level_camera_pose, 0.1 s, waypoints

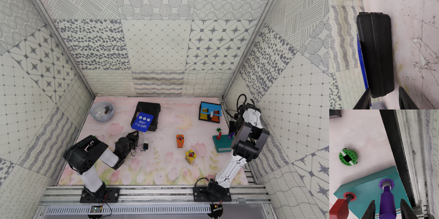R 459 803 443, 0 100 -1, 95 0 -32, 37. L -186 829 449, 29 35 89, -14 94 -32, 41. Camera 878, 0 78 63, 100 -1 0
R615701361500600499595500468037 L454707362529535589486594468041

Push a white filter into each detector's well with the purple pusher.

R615703361500600500596500471036 L457700370532518593493598484042
